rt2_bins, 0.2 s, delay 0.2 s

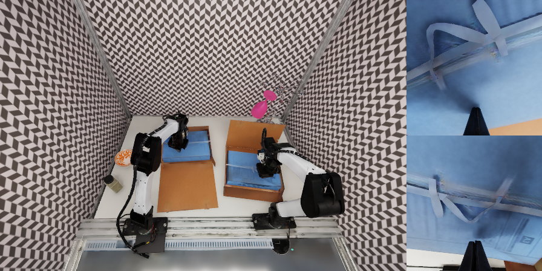R 204 -289 75, -2 0 -100, 6 -100 0, 0. L 387 162 64, 0 0 -100, -35 -94 0, 0. Camera -172 59 889, 63 -4 -78, -4 -100 2

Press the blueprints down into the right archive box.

0 128 128 124 128 128 128 255 116 118 138 129 131 131 255
